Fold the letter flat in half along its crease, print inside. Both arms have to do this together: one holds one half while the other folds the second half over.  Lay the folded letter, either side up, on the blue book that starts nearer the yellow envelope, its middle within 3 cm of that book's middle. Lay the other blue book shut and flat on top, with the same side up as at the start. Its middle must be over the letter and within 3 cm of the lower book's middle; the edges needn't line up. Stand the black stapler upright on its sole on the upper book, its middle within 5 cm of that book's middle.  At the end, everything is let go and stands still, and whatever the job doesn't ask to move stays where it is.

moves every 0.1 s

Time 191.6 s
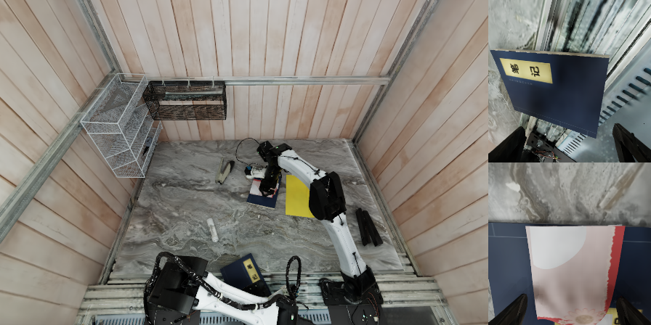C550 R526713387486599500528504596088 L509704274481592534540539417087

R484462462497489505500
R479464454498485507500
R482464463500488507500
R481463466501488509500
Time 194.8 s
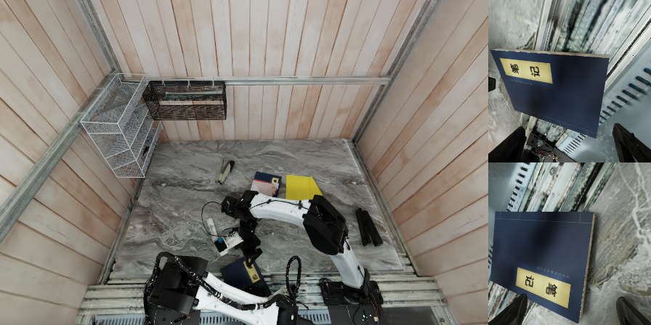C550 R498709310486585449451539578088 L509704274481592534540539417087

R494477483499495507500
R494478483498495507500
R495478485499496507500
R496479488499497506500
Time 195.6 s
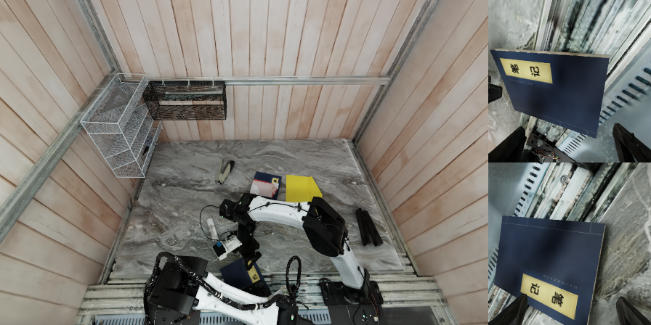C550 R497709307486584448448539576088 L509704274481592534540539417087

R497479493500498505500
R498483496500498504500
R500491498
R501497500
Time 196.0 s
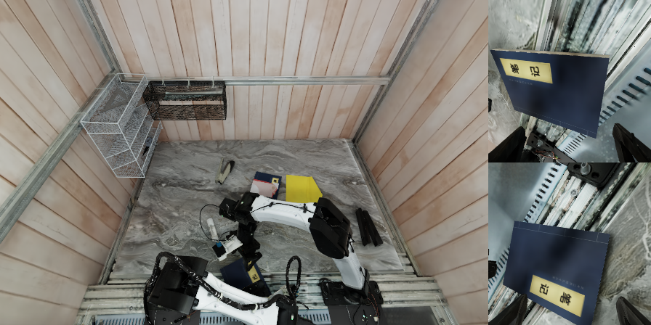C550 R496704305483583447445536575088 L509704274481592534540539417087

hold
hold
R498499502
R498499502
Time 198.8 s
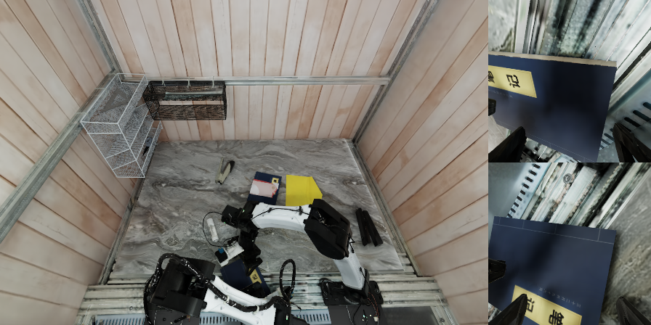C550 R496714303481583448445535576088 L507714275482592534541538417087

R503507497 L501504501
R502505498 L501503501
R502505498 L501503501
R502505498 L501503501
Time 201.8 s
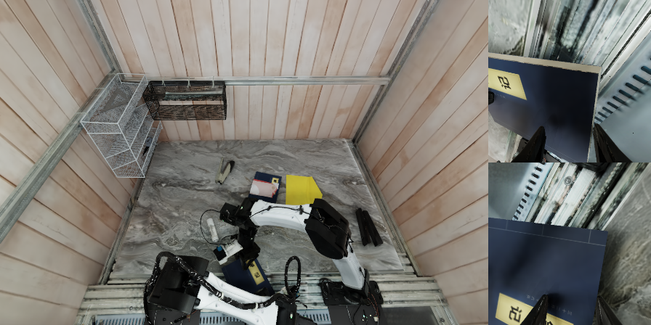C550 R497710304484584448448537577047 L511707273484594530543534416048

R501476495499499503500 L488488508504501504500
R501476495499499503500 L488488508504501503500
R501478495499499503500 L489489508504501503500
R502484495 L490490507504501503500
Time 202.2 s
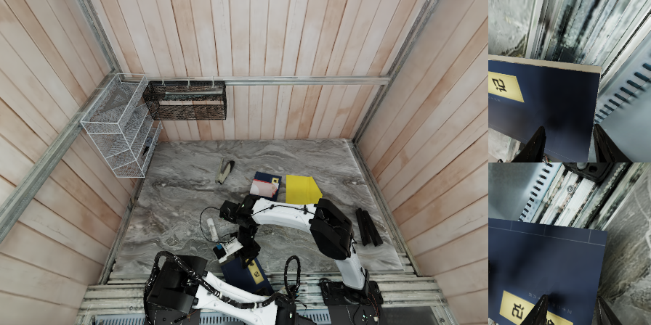C550 R496706304482584449447535577047 L510706273484594530542534416048

R502491494 L490492507504500503500
R503495494 L492493507503500503500
R503496494 L493494507503500502500
R503497494 L493495507503500503500
R503497494 L493495507503500503500
R503497494 L493495507503500503500
R503497494 L493495507503500503500
R503497494 L493495507503500503500
R503497494 L493495507503500503500
R503498494 L493495507503500503500
R503498494 L493496507503500503500
R503498494 L493496507503500503500
R505497500497502500500 L493495512503502503500
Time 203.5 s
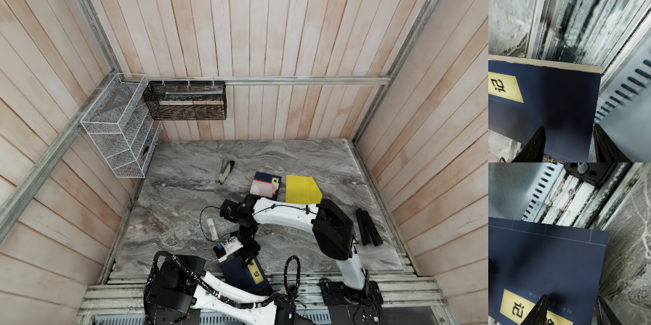C550 R496705304481584450447534577047 L509705273484594531542535416048

R507496506497504500500 L494495518503504502500
R512496517497508500500 L494494529503508502500
R515497526497511500500 L495495538503510502500
R517498532497513499500 L497496544503513502500
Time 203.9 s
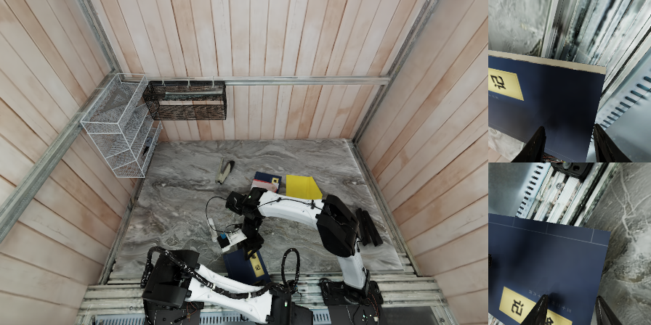C550 R499703312476585452454534582047 L508703279484594531535535413048

R517499533497514499500 L500497547504516501500
R517499533497514499500 L504498548504518499500
R518499533497514499500 L508498550504519497500
R518499533497514500500 L513499552505519495500
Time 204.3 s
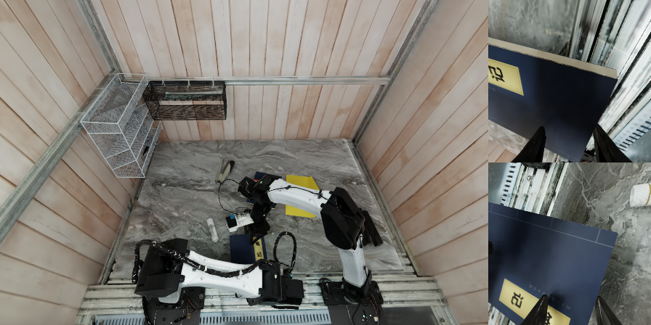C550 R505702326469585456468534588047 L504702291484594531520534408048

R517500533497515500500 L519499553505520493500
R510500521497510500500 L523499542506516491500
R508500522498510501500 L529498543506516489500
R508500527499511502500 L534498546507517486500
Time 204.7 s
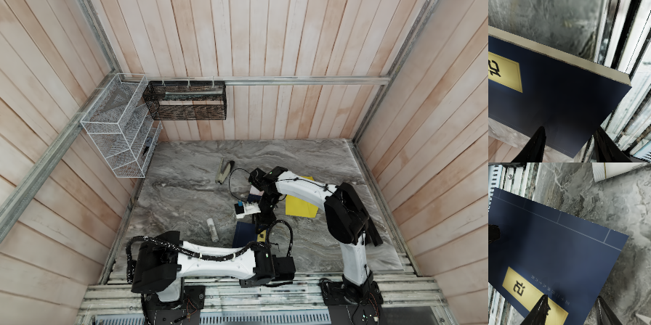C550 R511702335465584459481536591047 L500703302481593531503532405047

R504500523499509502500 L536497541507513484500
R504500530500511503500 L540496546508513482500
R503501535501512504500 L545495549507516480500
R499502530502510504500 L547495542507512479500
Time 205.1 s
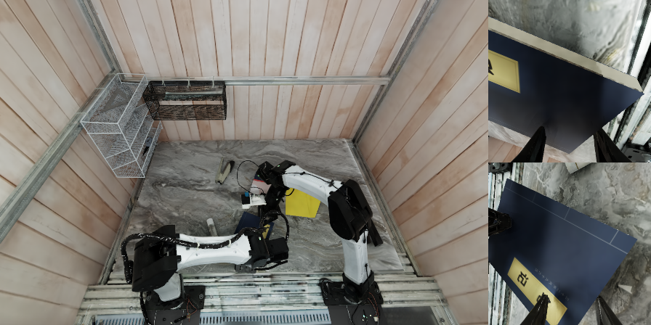C550 R517701342462584462492538592047 L497703312481593531491530405047

R500504536502511504500 L549494547507514478500
R500506541502512504500 L553494548506517477500
R502507551503515505500 L554494557506519476500
R500509542503512505500 L556493546506515475500
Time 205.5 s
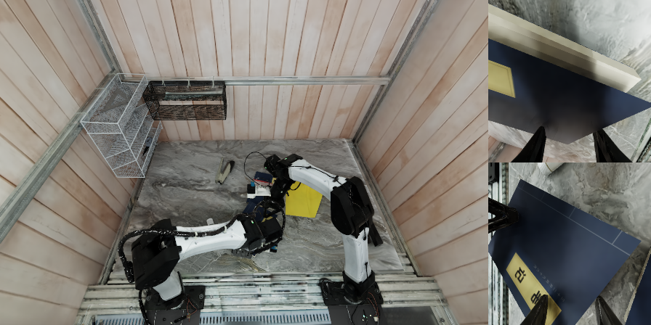C550 R521700350458584466504539592047 L496704324483593532480529406047

R500510544504513505500 L558493545505517475500
R494508535505508505500 L559493532505514475500
R496508545506511505500 L560493541504515475500
R500508554506514505500 L562492548503517474500
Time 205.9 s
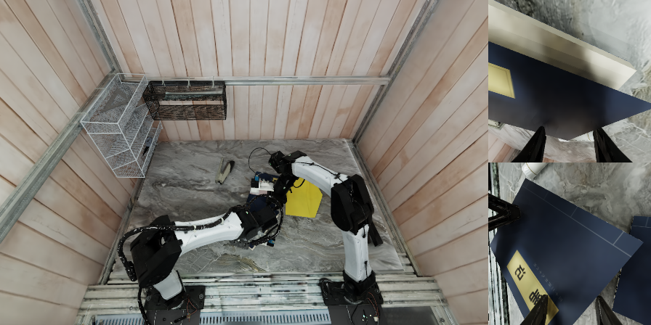C550 R523700354457584467511541590047 L496704330486593533471528409047

R499509549507512505500 L562492542503515474500
R496509541508509505500 L562489532504512474500
R499510546509510504500 L561489533503515475500
R502510556510513504500 L559491541502518476500
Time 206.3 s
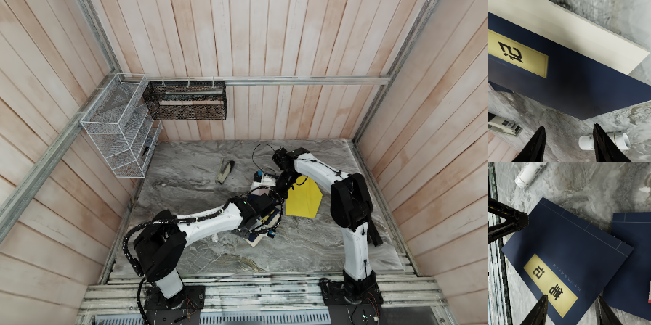C550 R525700359453582468519544588047 L498704339492594534465530411047

R503511558511512503500 L555494537501516477500
R508513563512515502500 L552494541501518478500
R511514567512516502500 L554492544501521478500
R508513561512514502500 L555491539502519478500
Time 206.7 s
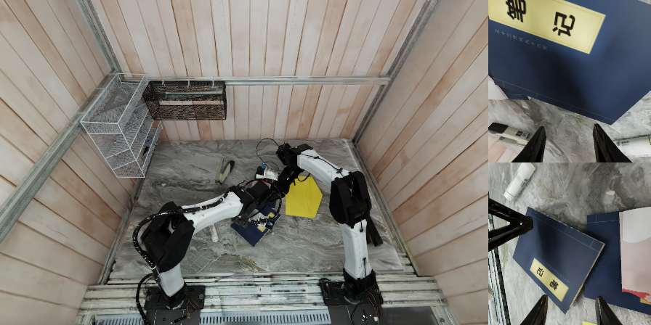C550 R527699366450582472527545585047 L499705349496595532456527414047

R509513566513515502500 L553490544503519478500
R510513568513516501500 L553490545503521478500
R508512564513514501500 L553490540503519478500
R511513566513515501500 L551490544503520479500
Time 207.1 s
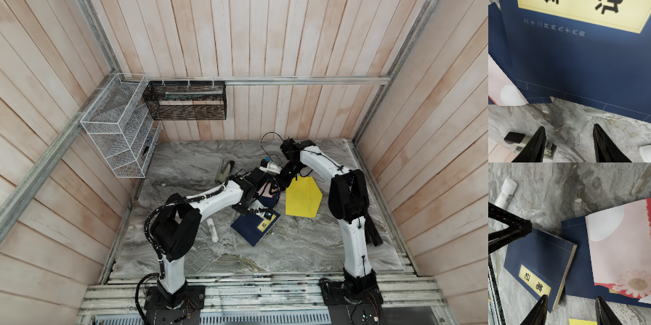C550 R530700375447582479538546580047 L501705361501596529447525419047

R514513568513517500500 L550490547503521479500
R512513563513515500500 L551490541503519479500
R512514562514515500500 L547491541503519480500
R513515562514515499500 L546493537503520480500
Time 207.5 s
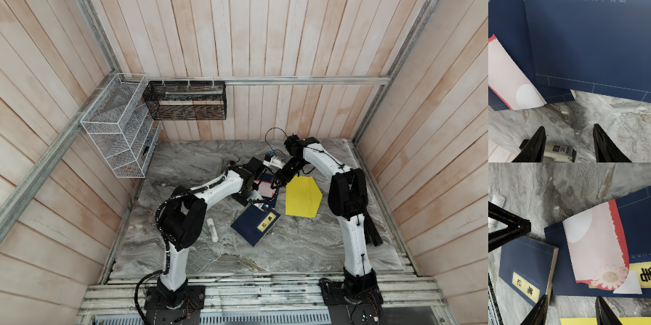C550 R533700382445582484547547575047 L503705371506596526438524425047

R511520560515513499500 L548497534504517480500
R510524558515510499500 L546503528504514480500
R509528551515508499500 L544506520504511480500
R508530548515506499500 L545506518505509480500
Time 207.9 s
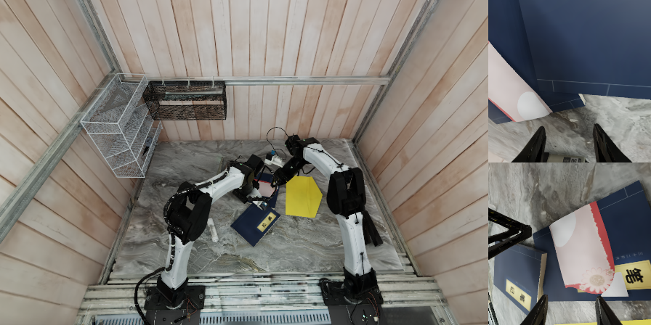C550 R534703386444582486552547572047 L503709374507597523432521429047

R507529545516505499500 L545503519507507479500
R508530542515505499500 L544504518507506479500
R509532540514505498500 L542507516506506480500
R509530540514505498500 L542508515505506480500
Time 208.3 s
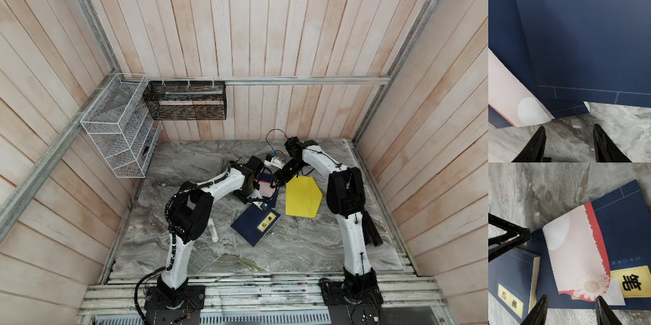C550 R533707387444582487552547572047 L504712375508597524432523430047

R509526541514505499500 L541504515505506480500
R509523540514505498500 L541500515505506480500
R510519540514505498513 L540496514505505480513
R511517540514504498513 L540494513505505480513
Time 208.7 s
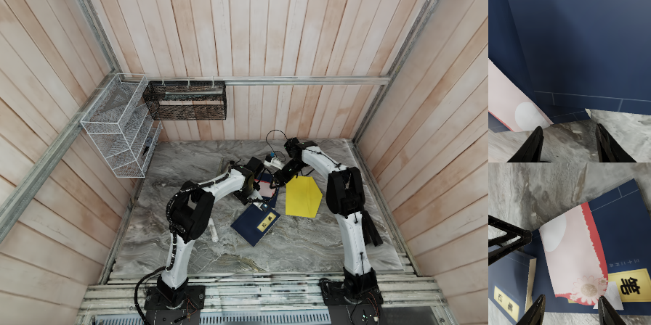C550 R533708387444582488552546572056 L504713375508597524432523431056

R512515541514504498522 L538492511505505480522
R513512542514504498515 L537489510505506480515
R513508543514504498508 L537485510505506480508
R512504544515504499500 L537479511506505480500
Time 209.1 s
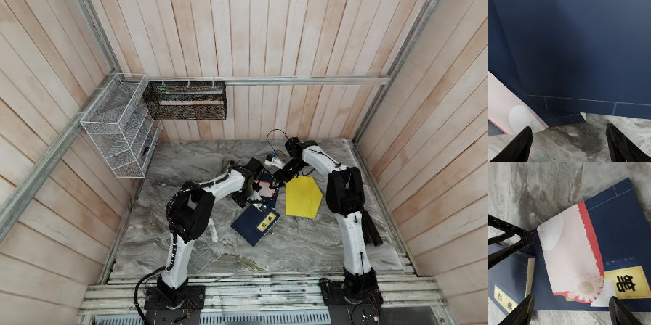C550 R534708388444582487553547571074 L504714375508597523432522430074

R511505543515504499500 L537479512506505480500
R510509540515503499500 L538479512506505479500
R510512539515503498500 L539478513507505479500
R509512540515503499500 L540478514507505479500
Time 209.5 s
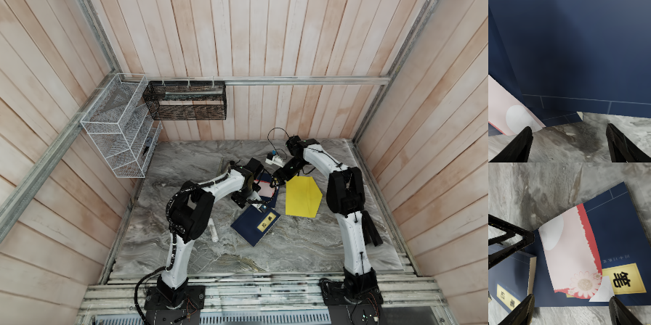C550 R535706388444582488553547571074 L503714374507597522432521430074

R509512540515503499500 L540479514507505479500
R509512540515503499500 L540479514507505479500
R508511538515503499500 L539480515507505480500
R504507533514502499500 L535483514507505482500
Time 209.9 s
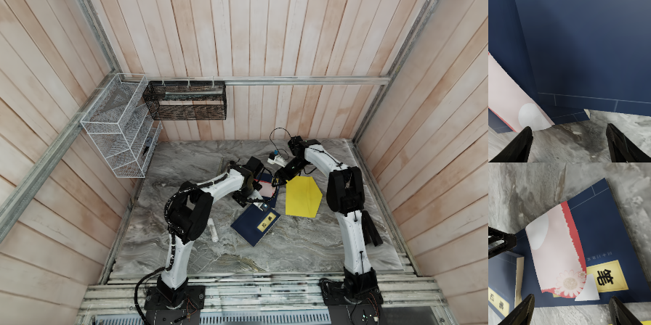C550 R537709391445583490555545570074 L505712374512597523432525431074

R498502528513501500500 L530487513506504484500
R495498522512500501500 L525490512505503487500
R495497518509500502500 L519492510505502490500
R496498513507500502500 L513494508504501493500
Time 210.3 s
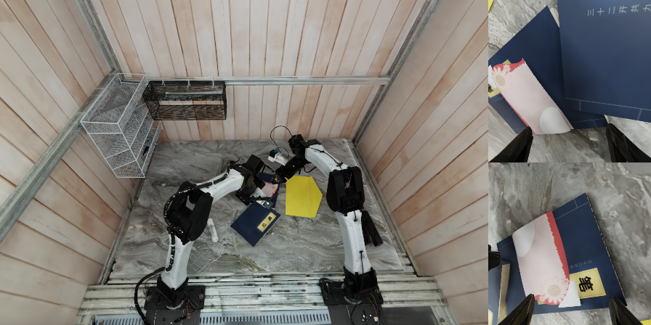C550 R538710397446584498556539573074 L511710376523594525434534433074

R497498508504500501500 L508496506503501496500
R498499504 L504498503
L500500501
hold
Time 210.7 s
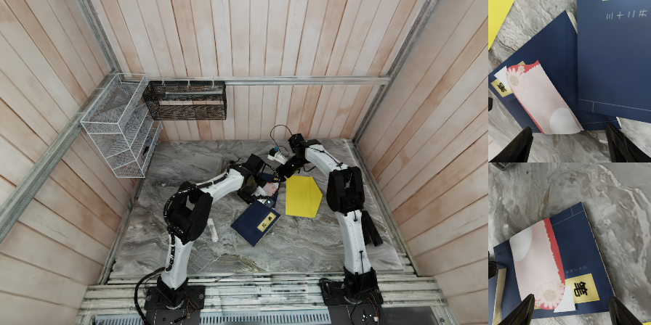C550 R538709399445584500556537574074 L513709378527593527434538435074

hold
L498501500
L498501499
L498501499
L498501500
L498501500
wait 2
R500493499500500500514 L499493499500499501513
R500487499500500500514 L499484499500499501513
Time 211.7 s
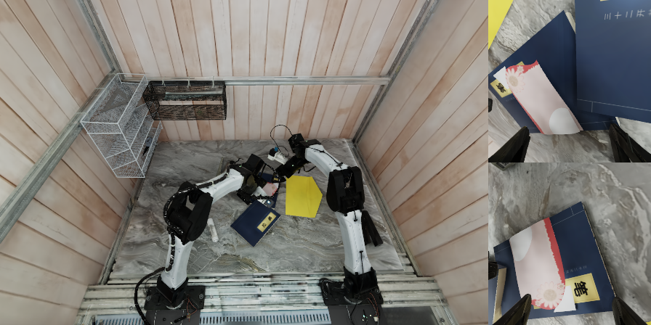C550 R538709398445584500556537574080 L513709378526593527434537435080

R498481492500499500507 L495480486500499501508
R495476486 L493477475
R495479485 L494483476501498500500
R491479475 L492495467
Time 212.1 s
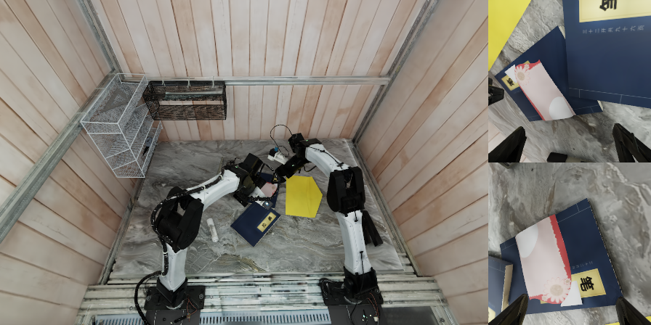C550 R538708396446584498556538574087 L510701371527592528434539436087

R488480468502498501500 L491506464499496501500
R486482462502498501500 L488511457498496502500
R483482466504498502500 L490505458500495500500
R483484468505498502500 L493500462502495499500
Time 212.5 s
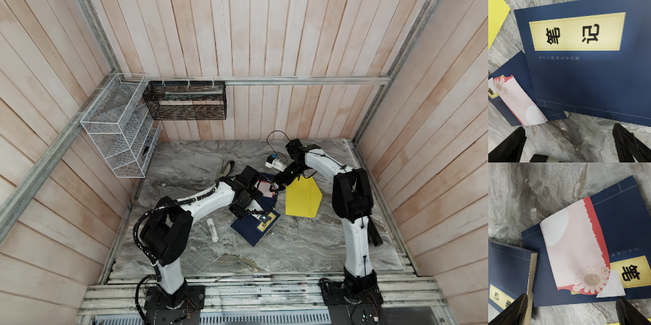C550 R534706383446584494554540574087 L506703356525593526434536434087

R484485468506498502500 L492501462502495499500
R484486466505499502500 L491503462502494499500
R484486466505499502500 L491505464501494499500
R485486470505499502500 L492505469501494499500
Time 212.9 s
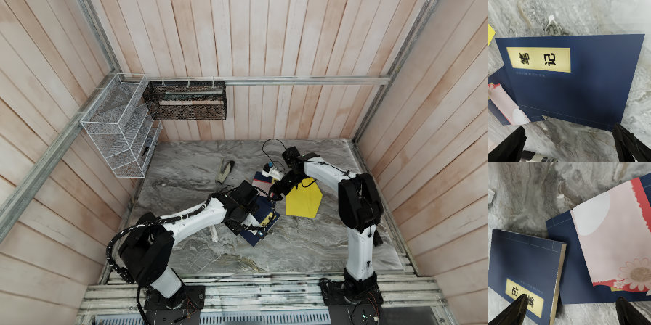C550 R531705372446584493552539576087 L502702344525593527435537434087

R489488482505500502500 L496505482501495500500
R491489485505501502500 L498505490501495500500
R492491486504501501500 L499506494501496500500
R492491483503500501500 L498506493500496501500
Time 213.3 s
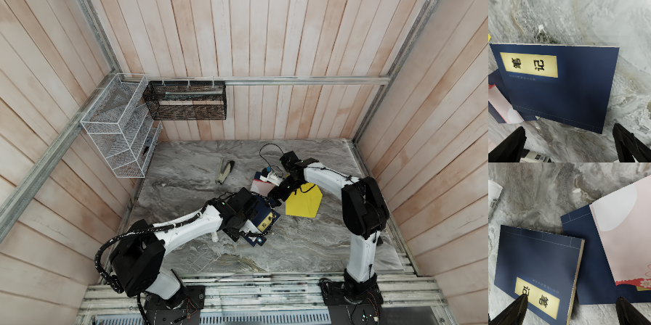C550 R528705366446584493551539577087 L501702338525593528437538432087

R491489485504500501500 L499505493500497500500
R493490487504500502500 L499504494
R495490490504500502500 L498506494
R496490491503500502500 L500506497
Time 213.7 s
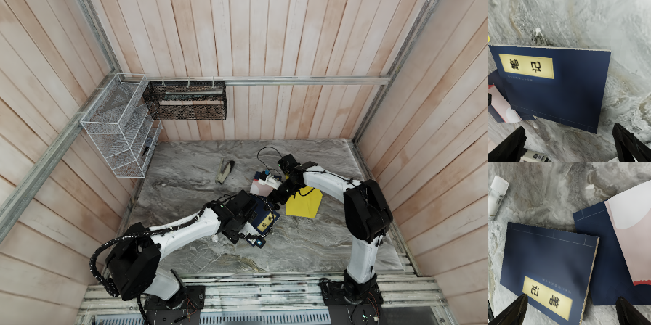C550 R526704362446584493550538578087 L500702336525592529438538432087

R495491492503500502500 L500506499
R495491490503500501500 L501506499
R495491489503500501500 L500506499
R496491492503500501500 L500506500
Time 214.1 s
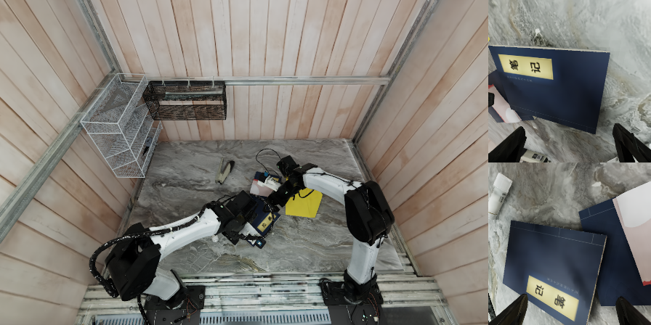C550 R525704360447584493550538578087 L500702336525592529438538431087

R497491495503501502500 L500505500
R498491498503501502500 L501504501
R498492498503501502500 L501503500
R498491498503500502500 L500504500
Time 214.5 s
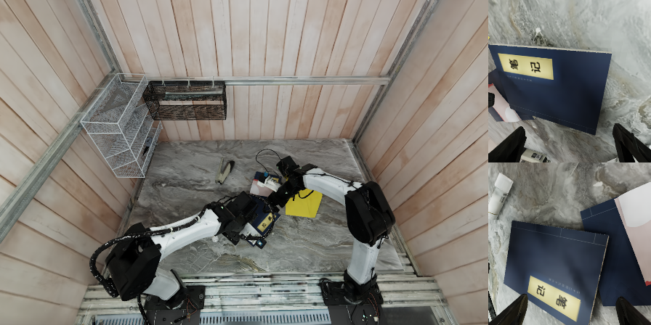C550 R525704359446584494550538578087 L500703336525592530439539431087

R498491498503500502500 L500503500
R498492498 L500503500
R498495498
hold
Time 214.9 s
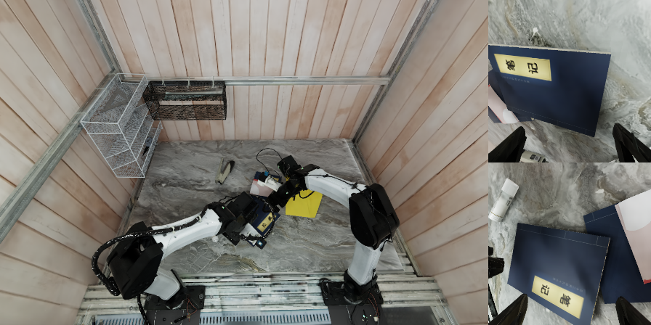C550 R525702359445583496549537579087 L500704336524593529439538431087

hold
hold
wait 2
R500507498500502499500 L501507500500501500500
R499512496500503499500 L502514501500502500500
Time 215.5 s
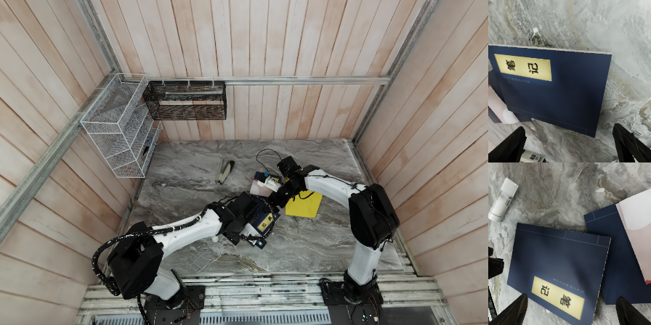C550 R525703358445584496550537578087 L500704336524593529439538431087

R499514495500503499500 L503518501
R498511498 L503517501
R497507503502502501500 L505512503501503499500
R497506504 L505509503502503499500
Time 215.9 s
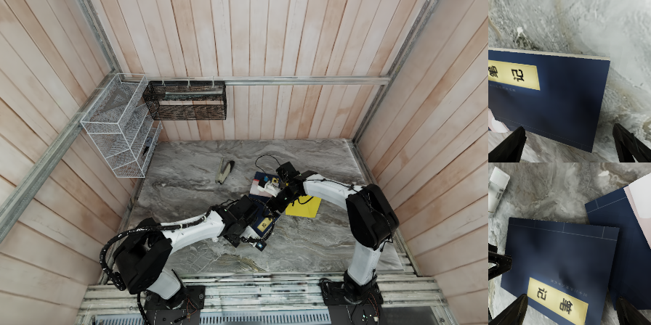C550 R524708356446584496552537577087 L501710336523593528438537430087

R497504503 L504506502501503499500
R498505502 L503506501
R498507501 L503506501
R499508501 L502507501
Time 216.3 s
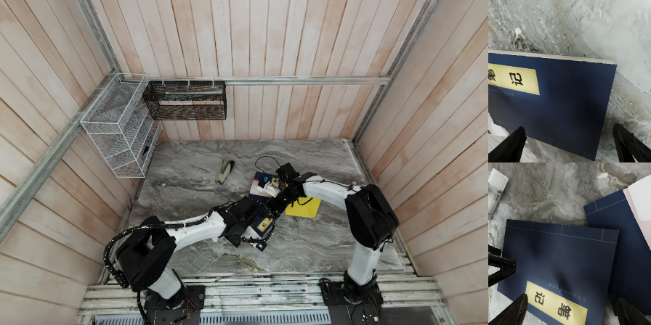C550 R524709356445584497552537577087 L501712337524593529438537431087

R499509501 L502508501
R498510501 L502508501
R498510500 L502507500
R499510500 L502505500
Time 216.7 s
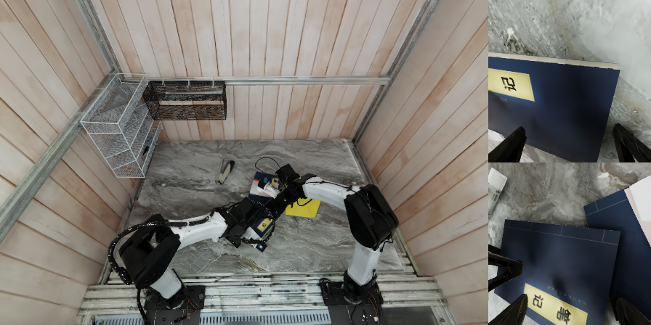C550 R523710356445583498552536578087 L502714337524593529438537431087

R500509500 L501502500
R500508501 L501502500
R500507501 L501502500
R501508500 L501502500
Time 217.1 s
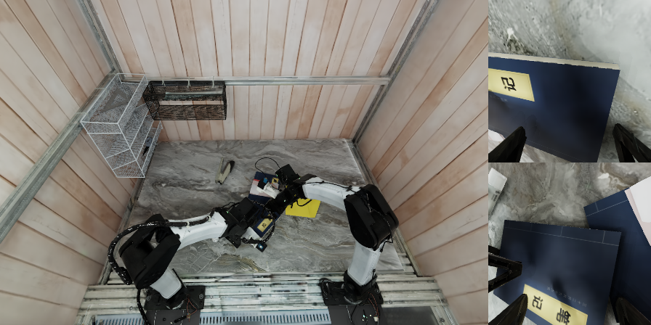C550 R523710356444583499552536578087 L502714337524593529438537431087

R501507500 L501502500
R501507500 L501502500
R501505500 L501502500
R500503500 L501502500
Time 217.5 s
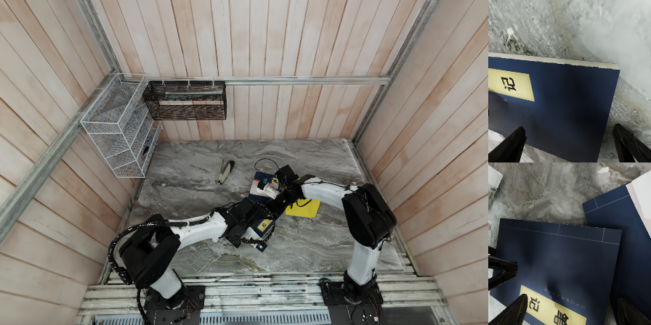C550 R523711356445584498552536577087 L502714337524593529438537431087

L501502500
L501502500
L501502500
L501502500
R500502500500500500487 L501502500500502499486
R500502500500500500487 L501502500500502499486
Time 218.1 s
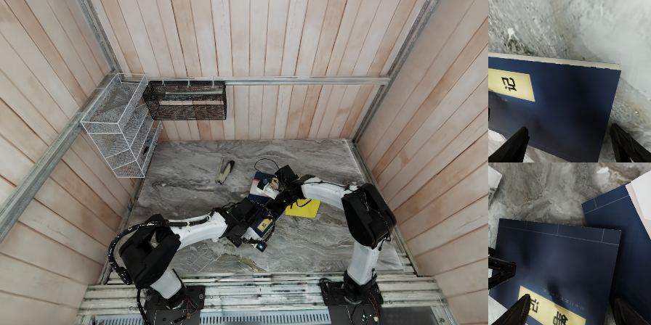C550 R523712357445584498552536577078 L502714337524593529438538431078

R500501499500500500479 L501501500500502500479
R500500498499500500485 L501500500500501500486
R500499497499500500478 L502499500500501500479
R498497494498499501485 L505496503501500498485
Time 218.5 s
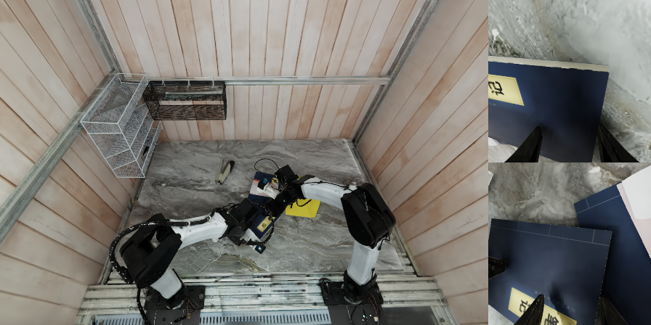C550 R524713358447585501554533577051 L500716336522594526436534431051

R496496492498499502492 L508493507502500497492
R493495489497498503500 L511491510504500496500
R493493489497498503500 L512488511504500496500
R493491489497498503500 L512486511504500496500
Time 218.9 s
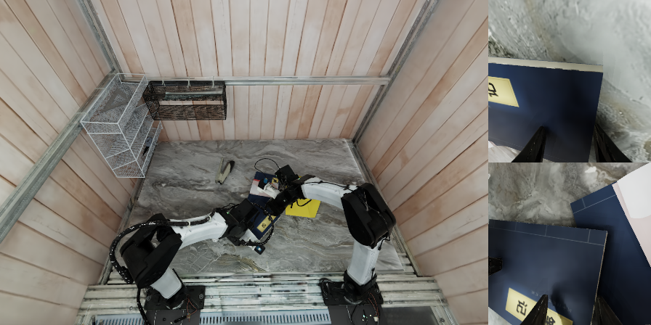C550 R525713358447585501555533577047 L500716335521594526435533431047

R493489489497497503500 L512483511504500496500
R493486489497497503500 L512479511504500496500
R493483490498497503500 L512475511504500495500
R493480492498497503500 L513471512504500495500
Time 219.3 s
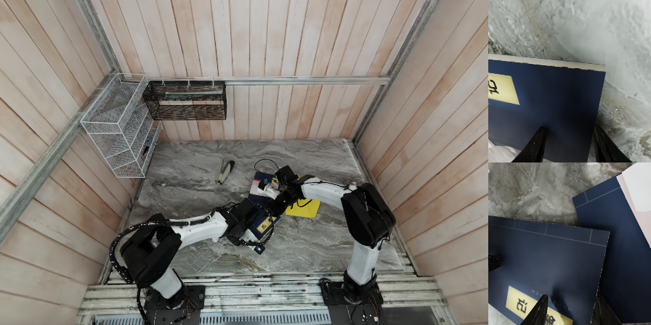C550 R525713357448586499555534576047 L499716335519595524435531431047

R492476494499497504500 L513468512505500494500
R491474495500497504500 L514466512505500494500
R490472496501498505500 L514465513506499493500
R490471497502498505500 L514464513506499493500
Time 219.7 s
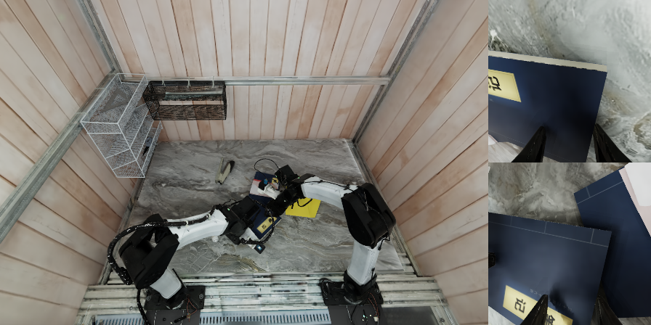C550 R526712356450586497556535575047 L499713334518596523434529431047

R489472498502497506500 L514468514507499492500
R489472499503497506500 L514471514507499492500
R489473499503497506500 L515475514507499492500
R489474499503497506500 L515476514507499492500
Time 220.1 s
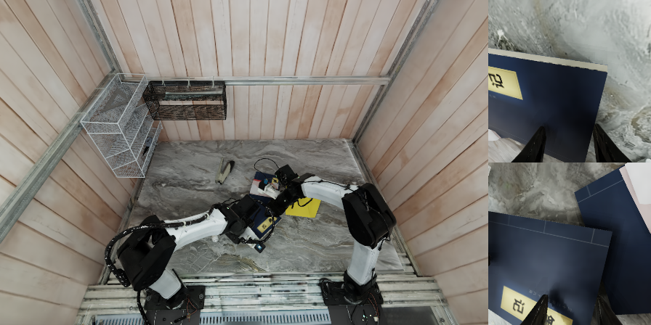C550 R526712356450586496556536575047 L499711334518596523434529431047

R489474499503497506500 L515476514507499492500
R488474499503497506500 L515476514507499492500
R489476499503497506500 L514478514507499493500
R491484497501497505500 L513482513506499493500
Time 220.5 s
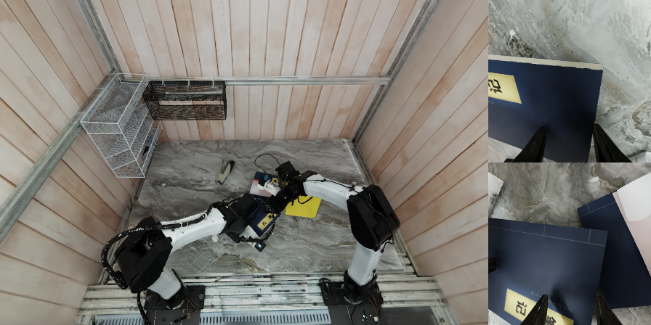C550 R524706358447585501555534576047 L499708335520595524434531431047

R493494492499497503500 L512488512505499494500
R495501491497497502500 L512490511505499494500
R495502491497497502500 L512491511505500495500
R495502491497497502500 L511491511505500495500
R495502491497498502500 L511492511505500495500
R495502491497498502500 L511492511505500495500
R495502491497498502500 L511492510505500495500
R495502491497498502500 L511492511505500495500
R495502491497498502500 L511492511505500495500
R495502491497498502500 L511492511505500495500
R495502491497498502500 L511492510505500495500
R495502491497498502500 L511492511505500495500
R496502495497498502500 L512491514505500495500
R498502498497498502500 L513491518505500495500
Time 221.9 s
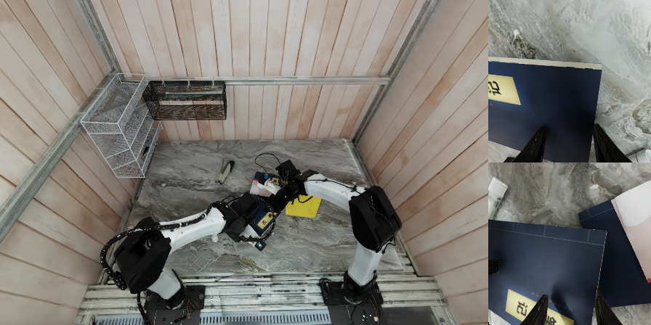C550 R524705358447585502555533577047 L500707335520595524435531431047

R499502504497498502500 L515491523505500495500
R501502508496498502500 L517492527505500495500
R502505510495498501500 L518494529505501495500
R503510509494498501500 L518496528504502496500
